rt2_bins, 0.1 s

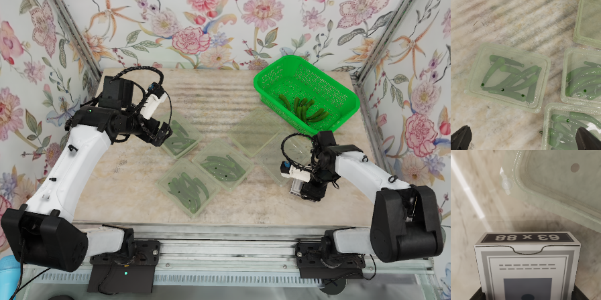R 205 -259 42, 4 11 -99, 92 -38 0, 61. L 318 211 230, 51 -33 -80, -55 -84 -1, 90. Camera -148 13 885, 51 0 -86, 1 -100 1

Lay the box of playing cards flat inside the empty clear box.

0 129 128 136 128 128 128 101 128 128 128 128 128 128 10
